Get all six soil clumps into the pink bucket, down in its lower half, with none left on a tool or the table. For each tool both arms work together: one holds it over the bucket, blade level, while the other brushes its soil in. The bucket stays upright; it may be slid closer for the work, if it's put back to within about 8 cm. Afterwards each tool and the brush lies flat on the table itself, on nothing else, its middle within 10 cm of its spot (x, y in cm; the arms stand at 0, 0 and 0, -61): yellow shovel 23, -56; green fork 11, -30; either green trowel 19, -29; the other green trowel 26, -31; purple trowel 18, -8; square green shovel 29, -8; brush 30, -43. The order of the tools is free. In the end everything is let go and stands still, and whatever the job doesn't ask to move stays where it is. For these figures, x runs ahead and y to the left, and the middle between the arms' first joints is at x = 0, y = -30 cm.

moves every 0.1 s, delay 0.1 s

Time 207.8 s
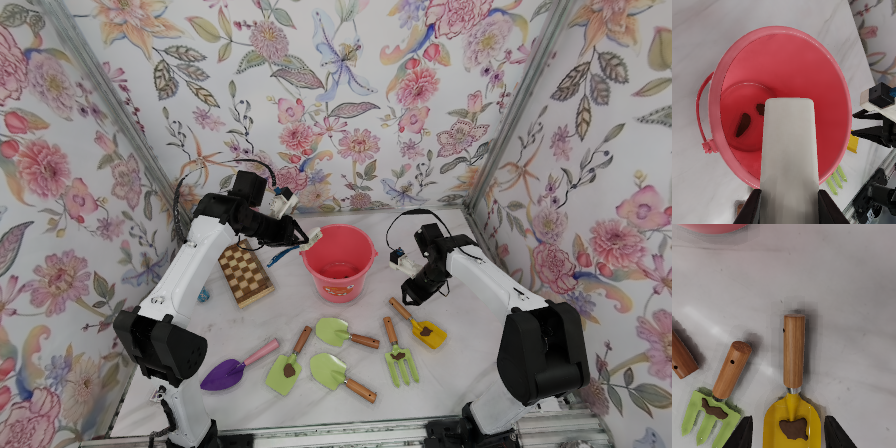C547 R546683346476597505577516562043 L474641368562574526577448464033

R493527506519502499494
R492531514521503499494
R493530520520503499500
R494521526519504499500
R495515526516503500500
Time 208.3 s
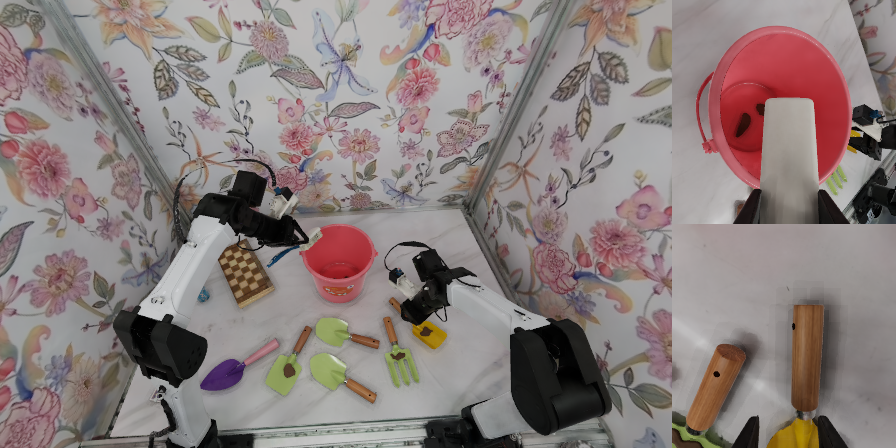C547 R545696341476596517578508563036 L474641368562574526577448464033

R495512523512503500500
R496511519509502499500
R497513515506502499500
R498516510504501498500
R499515507502501498500
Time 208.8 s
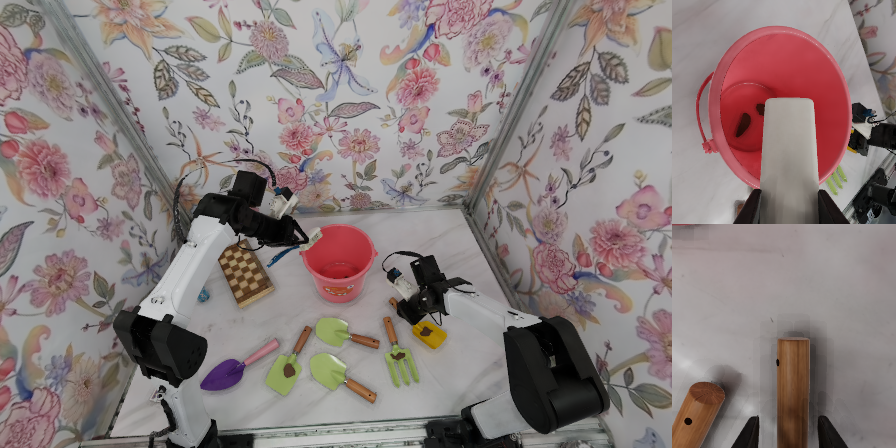C547 R544700346475593528578503562036 L474641368562574526577448464033

R499514506
R499513507
R499515506
R499514504
R499512504501501498491
